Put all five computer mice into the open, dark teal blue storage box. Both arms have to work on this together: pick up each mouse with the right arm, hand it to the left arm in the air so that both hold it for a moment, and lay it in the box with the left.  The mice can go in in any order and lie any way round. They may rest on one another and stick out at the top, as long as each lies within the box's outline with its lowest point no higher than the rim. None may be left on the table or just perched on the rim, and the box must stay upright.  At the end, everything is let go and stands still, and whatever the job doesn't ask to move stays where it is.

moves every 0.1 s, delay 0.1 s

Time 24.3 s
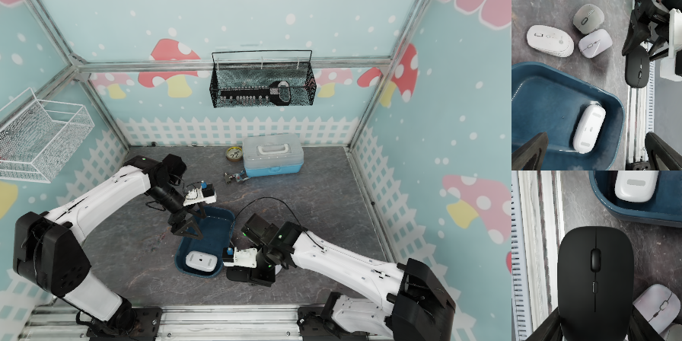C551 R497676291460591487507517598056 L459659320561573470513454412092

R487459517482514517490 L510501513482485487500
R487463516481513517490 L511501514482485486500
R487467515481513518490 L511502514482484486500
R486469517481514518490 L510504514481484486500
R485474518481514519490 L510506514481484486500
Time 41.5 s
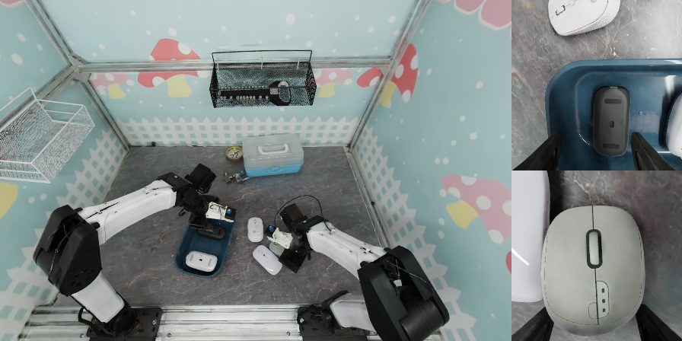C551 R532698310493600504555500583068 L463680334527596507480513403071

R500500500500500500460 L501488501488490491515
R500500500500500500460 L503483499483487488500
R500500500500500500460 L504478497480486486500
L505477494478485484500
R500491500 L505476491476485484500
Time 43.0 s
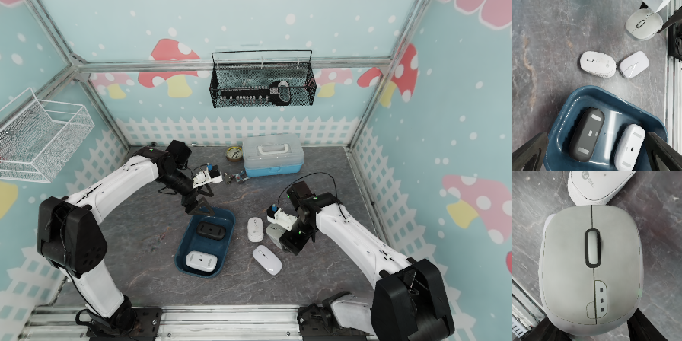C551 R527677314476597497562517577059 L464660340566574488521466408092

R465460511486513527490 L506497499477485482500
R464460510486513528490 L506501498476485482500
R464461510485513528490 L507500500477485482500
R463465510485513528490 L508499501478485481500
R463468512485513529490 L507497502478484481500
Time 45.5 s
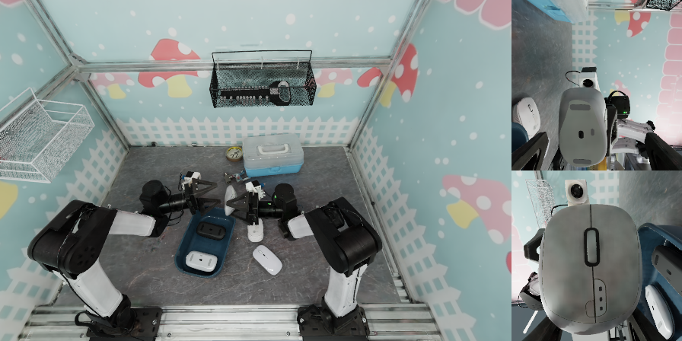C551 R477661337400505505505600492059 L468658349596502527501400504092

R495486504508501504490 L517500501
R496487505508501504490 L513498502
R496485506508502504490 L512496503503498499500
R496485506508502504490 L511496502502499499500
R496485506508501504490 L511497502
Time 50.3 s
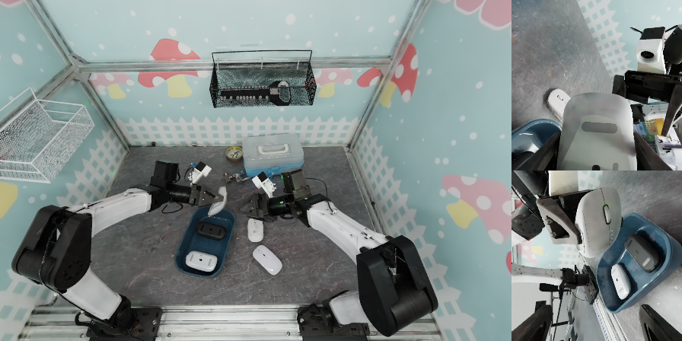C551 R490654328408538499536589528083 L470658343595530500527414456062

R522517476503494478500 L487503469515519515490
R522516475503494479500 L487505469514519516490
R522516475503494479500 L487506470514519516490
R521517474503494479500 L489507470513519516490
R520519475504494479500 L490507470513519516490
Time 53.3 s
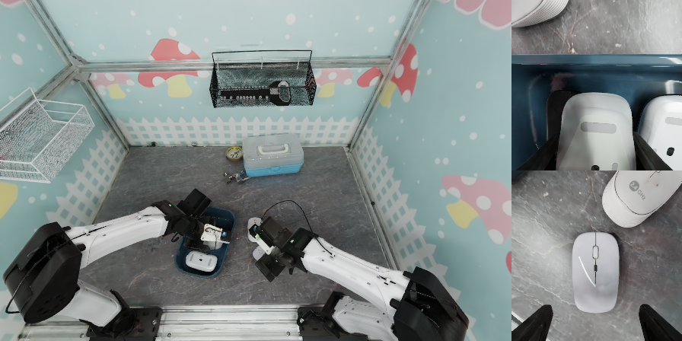C551 R513687304482597518569500572083 L460690321529595510482516403062

L493510489496501502490
L493507489496501502490
L493506489496501502490
L492506488496501503490
L493506489496501503490
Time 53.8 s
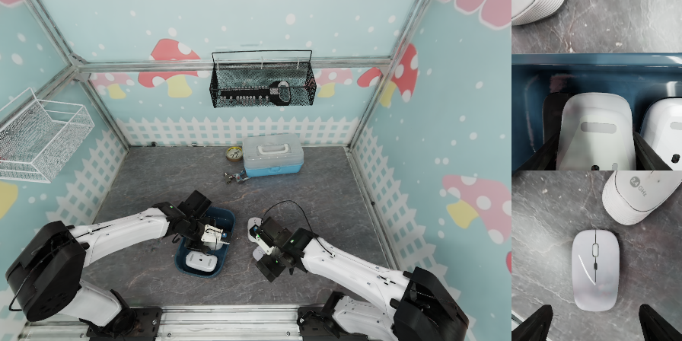C551 R514687303482597517569500572083 L460692321529595510481516403062

L494503491496500502490
L497501495
L499500497
hold
hold
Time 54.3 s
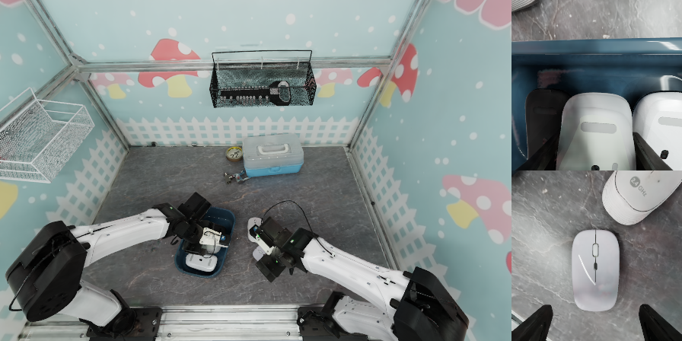C551 R514687303482597517569500572083 L458693319526596507481512403062

hold
hold
hold
R499504500 L501499500500500499514
R499509500 L501499500500500499510
R498515501 L500497500500500500509
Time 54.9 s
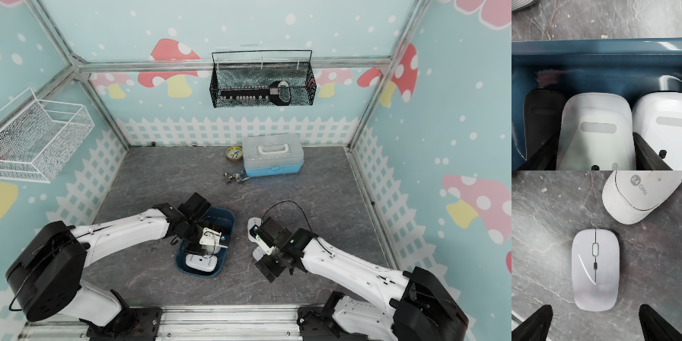C551 R514688303483597517569500572083 L458693318527596506481512403067

R497518503 L500496500
R495517505 L499486501
R494514506502499503500 L499478501
R493510506503499503500 L499473502
R493505506503499503500 L500475503503500499500
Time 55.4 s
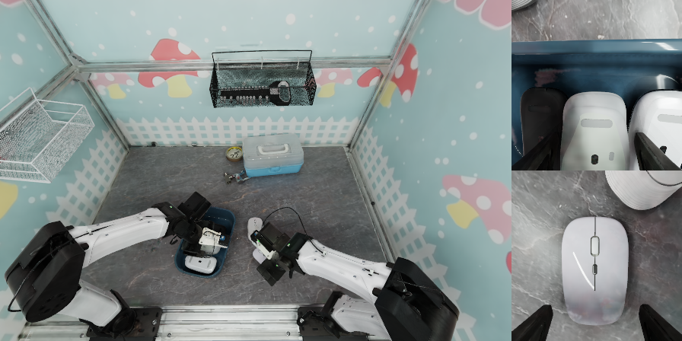C551 R515696302485598515569500572083 L458691318526596505481510402072

R493503505502499503500 L499478503
R494502505502500503500 L499481502
R495503504 L499481503
R496503502 L500480504
R496502503 L500481504
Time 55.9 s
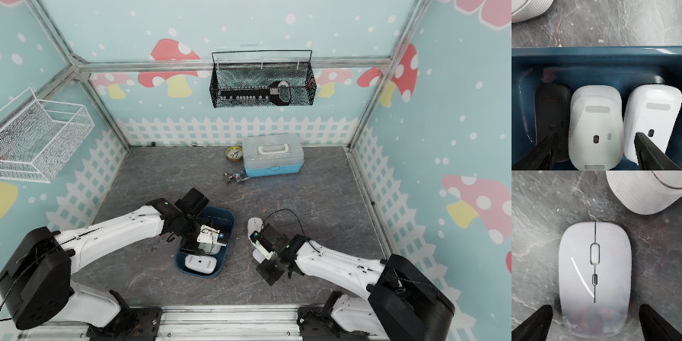C551 R514698303484597516569500572083 L458686317526596505481510402072

R496502503 L500481504
R496502503 L500481504
R497502502 L500484505
R497501502 L501486505503500499500
R497500502 L501489505
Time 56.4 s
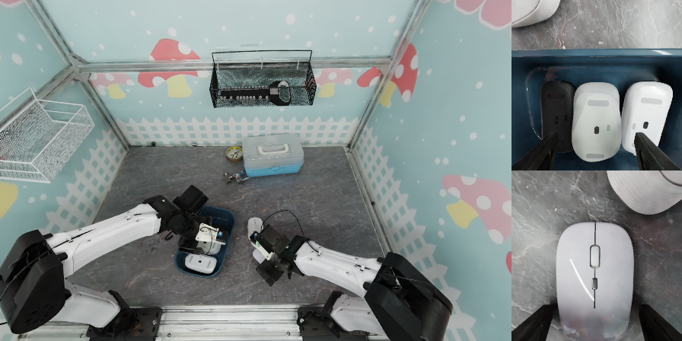C551 R514699303484597516569500572083 L458683317526596505480510402072

R496499502 L501490505503500498500
R497499502 L501489506503500498500
R497499502 L501490506503500498500
R497499501 L501491506503500498500
R498499501 L501494504
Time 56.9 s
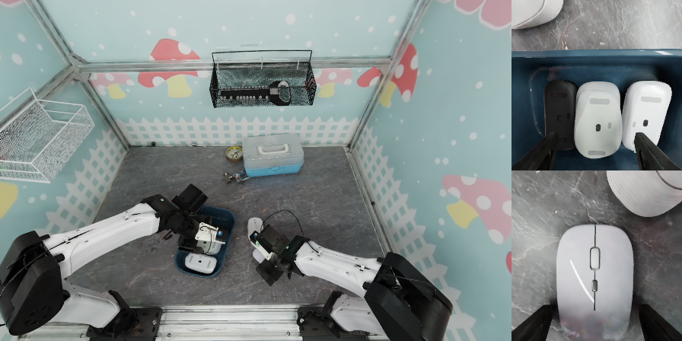C551 R514699303483597517569500572083 L458681317527596506480511403072

L500498502
hold
hold
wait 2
R500500500500500500460 L501497501497497498521
R500500500500500500460 L501494501493495495521
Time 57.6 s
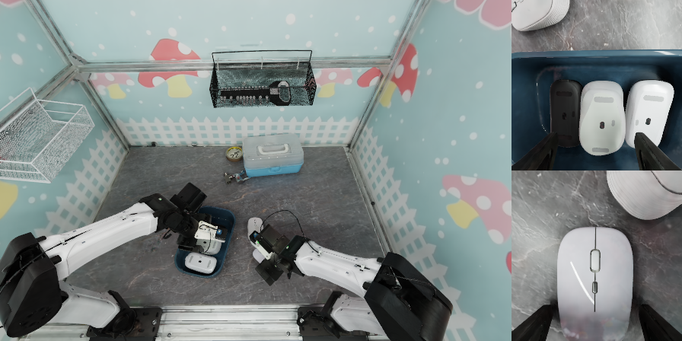C551 R514699303482597517569500573074 L458680318528596507481513403076

R500500500500500500460 L502487504489491491511
R500500500500500500460 L503483504484487489500
R500500500500500500460 L504481504480486487500
R500500500500500500460 L506482502478485487500
R500491500 L506483501476485487500
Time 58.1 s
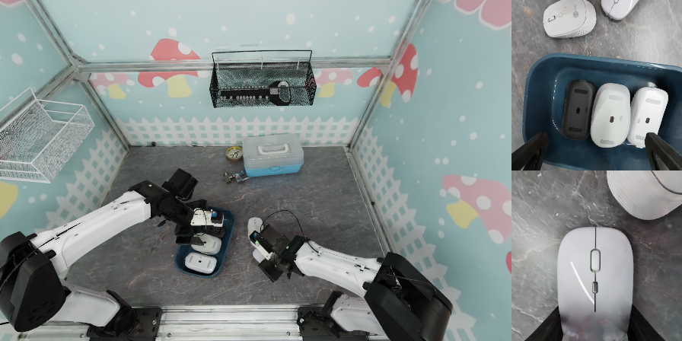C551 R514699303482597517569500573056 L458671323540592503495505400092

R500483500 L506483499475485486500
R498468502499501503490 L506484500476486487500
R495454505498503508490 L506487499477487487500
R494455505498503509490 L507491497480490489500
R492456504495504513490 L507493498480489489500
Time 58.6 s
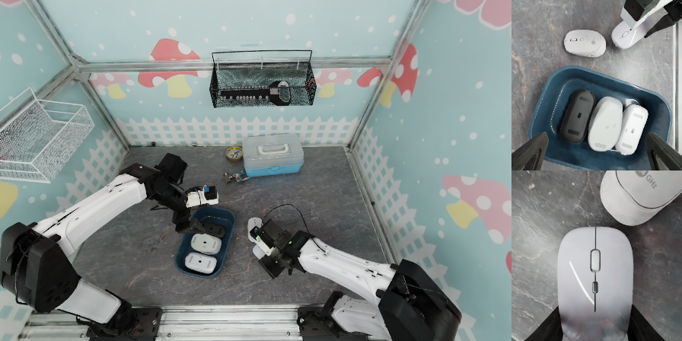C551 R513691305480596517570502571056 L459662328556583493511484402092

R491459502491505515490 L507494501479488489500
R491465502491504514490 L506496502482490490500
R484463506491504518490 L507498504481489489500
R479463508491505521490 L507499505480488487500
R476460512490506524490 L508501508478486486500
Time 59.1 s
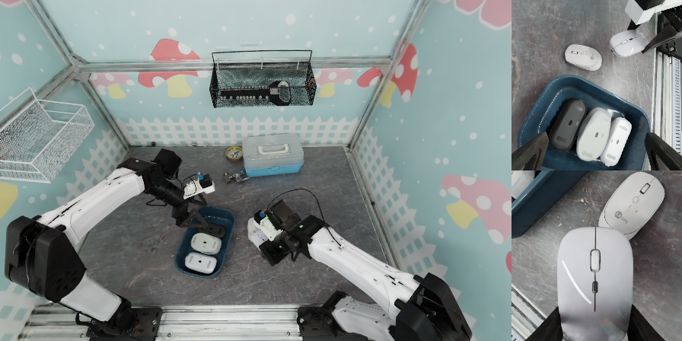C551 R511678309466593512574519564056 L460659330567573488521466408092

R473459515489507525490 L508502510477485485500
R472461515488508526490 L509503511477485484500
R471462514487508527490 L509504511477485483500
R471465515488508528490 L509506510477485483500
R469466518489509529490 L508507510476484483500
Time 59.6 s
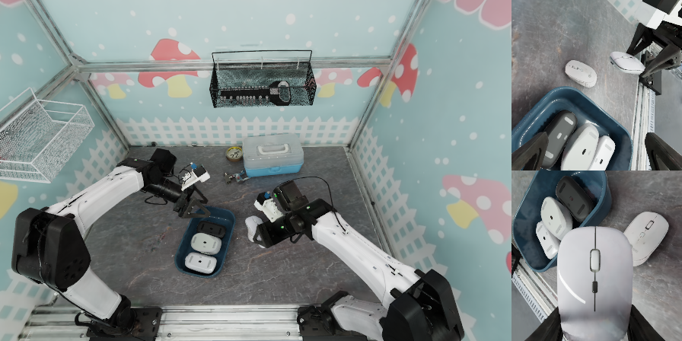C551 R504667316443582506573546551056 L461657335581557488529443423092

R469470520490509530490 L508507511476484483500
R468472522491509530490 L508506513476484483500
R469477523491509530490 L507504514478485483500
R471483522490509530490 L507502515479485482500
R472485522490509530490 L506500515480485482500
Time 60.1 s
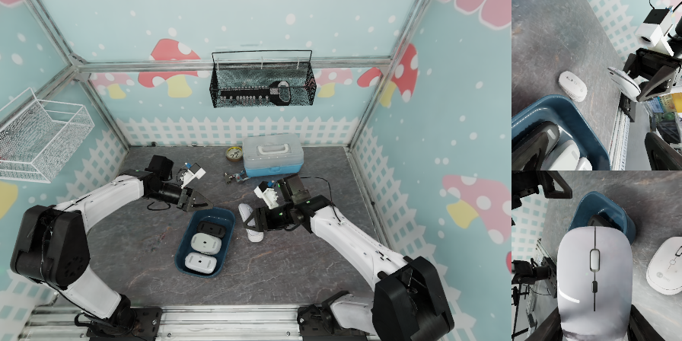C551 R495662323423563506561572533056 L463659339592539494530420448092

R472483523491509530490 L506496516481485482500
R472479525493509531490 L506489518483485482500
R472476526494508531490 L506486519485485482500
R473474527495508531490 L505485520486485482500
R473472526496508531490 L505484520486484482500
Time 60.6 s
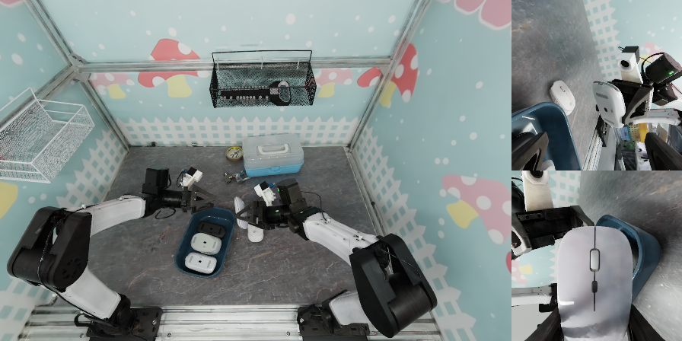C551 R487665331409540511541591512056 L464662343598521507522405477092

R475470524497508531490 L505487519486484482500
R476468521497508531490 L504493519485484483500
R479466517499507527490 L503495516486485486500
R483466515501506524490 L503494513489487488500
R488467511504505518490 L505494508494491491500
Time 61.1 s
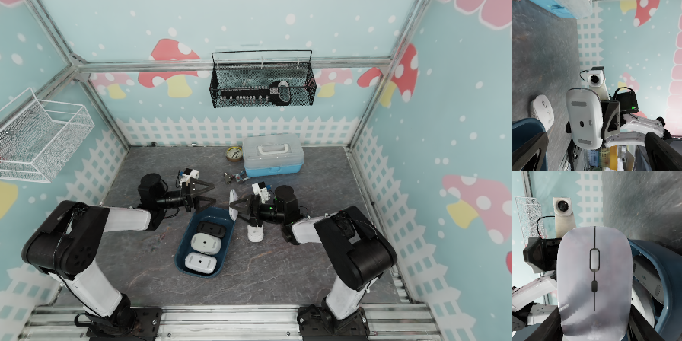C551 R480665339403515520515599495056 L464659350597506522507400498092

R491472508505503513490 L506500506496493494500
R492476505505502509490 L510505503497495496500
R492481504505501506490 L514508501497496498500
R491485503504501505490 L518509500498497499500
R490486503504501504490 L518509501498497499500
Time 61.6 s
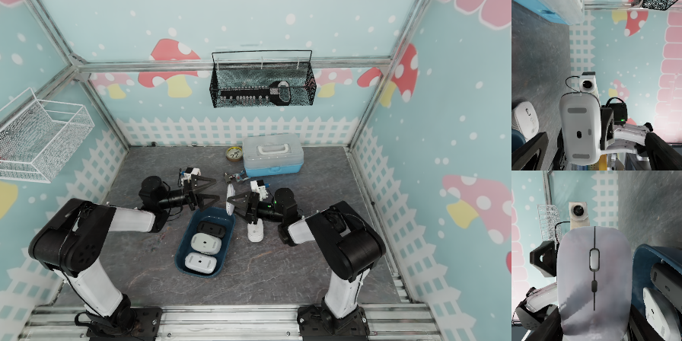C551 R478661341403506522505600495056 L467656351597501526501400501092

R490485503505501504490 L517508503499497499500
R491485504505501504490 L514507505499497499500
R492485504505501504490 L512504506500496499500
R493486504505501504490 L511503505501496499500
R493486504505500504490 L511504504501497500500
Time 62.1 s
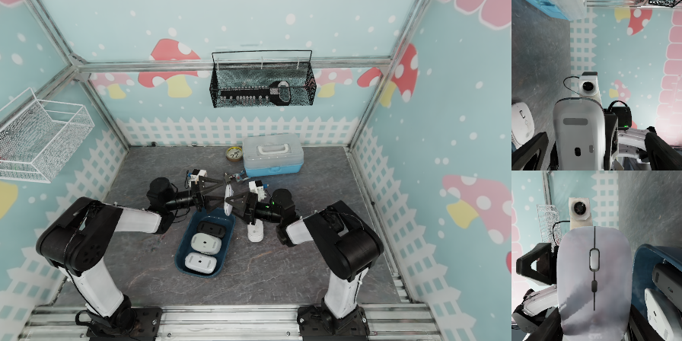C551 R476661341403506523504600494056 L473657351597502526501400503092

R492485504505500504490 L512505504
R492485504505500504490 L510505505
R493485503505500504490 L507507504
R493486501505500504490 L506507503
R493486501504499503490 L505507502
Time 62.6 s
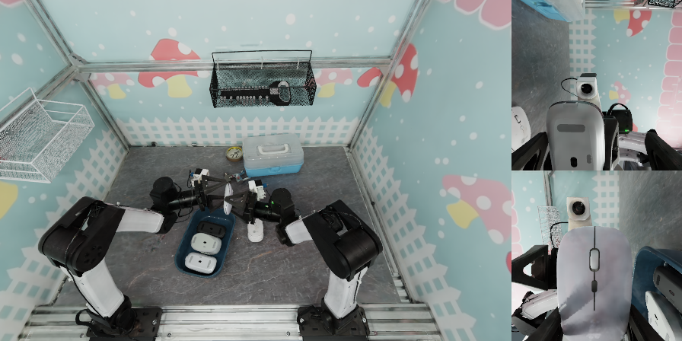C551 R476661341403505524504600495056 L475656351596502527501400503092

R494487501504500503490 L505507502
R495488502504500503490 L505507502
R498492502503500502490 L503505502
R499495502 L501501502
R500498501 L500497502
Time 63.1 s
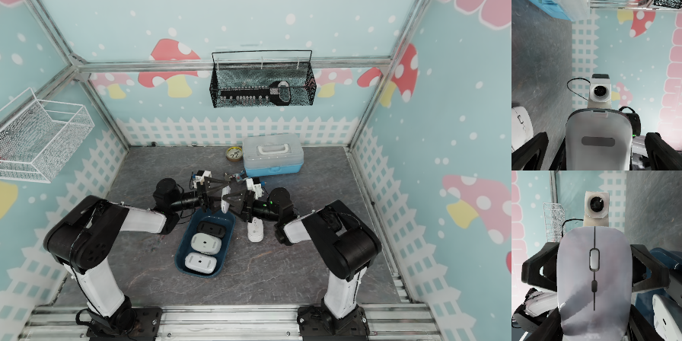C551 R474658341403502523501600498056 L476659351596503527502400504092

L500498501
hold
hold
hold
hold
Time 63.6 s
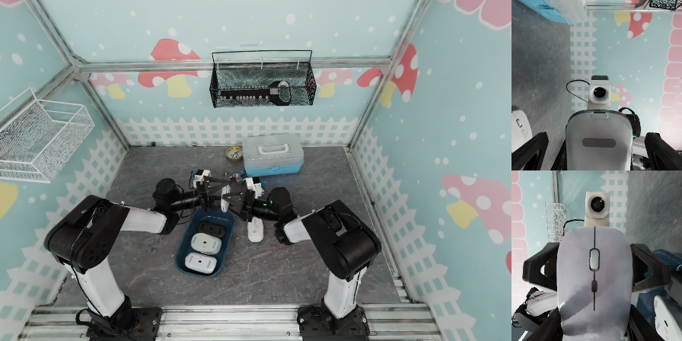C551 R474657342403501523501600499056 L476658352596502528501400502092

L500500499499500500460
L500500499499500500460
L500500499499500500460
L500501499499500500460
L500501499499500500460
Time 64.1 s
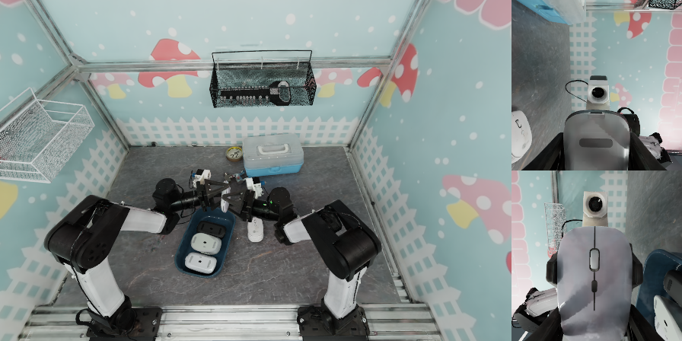C551 R474658342403501523501600499056 L476658352596501528501400502055

L500501499499500500460
hold
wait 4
R501500500500500500532
R502500500500500500532
R509500500500500500528 L495501499
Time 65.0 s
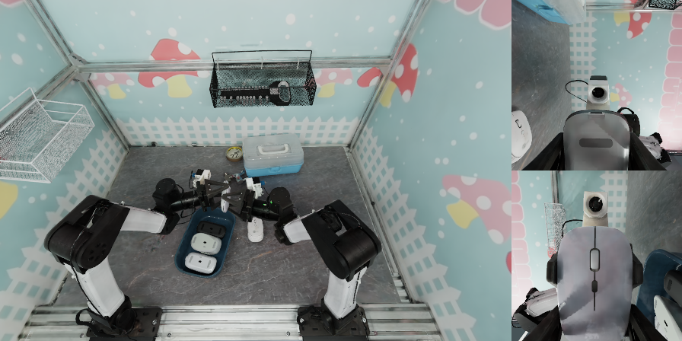C551 R474658342403501523501600499072 L476658352596501528501400502055

R515501500 L488501500
R522501498499500497500 L482501497502502502490
R527501495499499495500 L479499494505504503490
R521499491500498489500 L482496488511509507490
R514501489500497484500 L488493482516515510490
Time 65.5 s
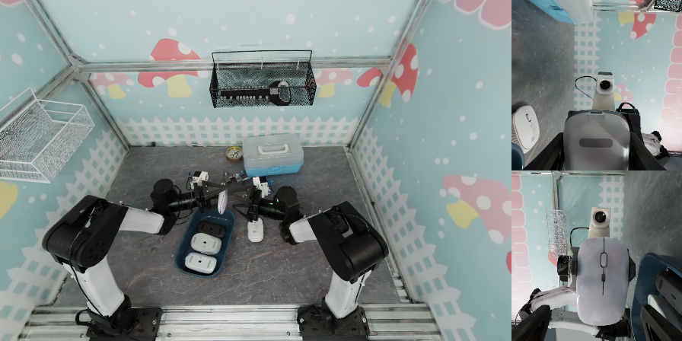C551 R480657343404503526503600499086 L473661352596504527503400504055

R509507486498497479500 L492490476520519512490
R509512488496497476500 L493490475522520513490
R510515489496498475500 L492492475522521513490
R511518489495499474500 L492495474521521514490
R513520488494500474500 L491498472520521514490
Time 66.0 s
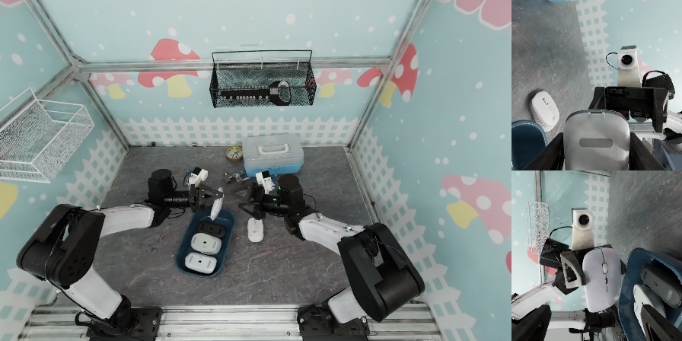C551 R483654341406522525524597503086 L471659345598516510518403482055

R514519487494500473500 L490499469519521514490
R513516485495499474500 L488500466518522513490
R513513484496499474500 L488498465517522513490
R514512483496499474500 L488498465517522513490
R515511483496499474500 L488502465516521514490
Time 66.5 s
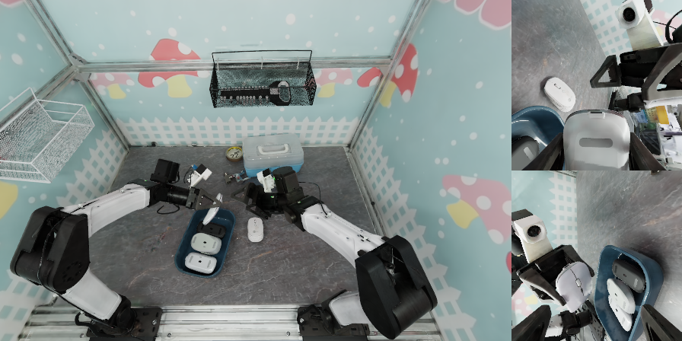C551 R487657340417549526551586501086 L469658338594534493527416453055

R516512483497499474500 L488505466515520514490
R517514483497499474500 L490505466514521514490
R517519483497500474500 L491505468515521514490
R517522484497500475500 L491504471516520514490
R518527485497500475500 L490506472516520514490
